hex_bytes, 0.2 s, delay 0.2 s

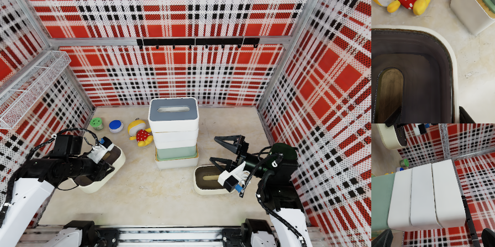R 97 465 270, -89 4 44, 6 -97 22, 95. L -321 610 286, 26 86 44, 85 2 -53, 49. Camera 795, 0 77 64, 100 1 0

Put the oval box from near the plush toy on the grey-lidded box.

8307FC83D7F984F7A200085C8F478F78F80F8B2ECA
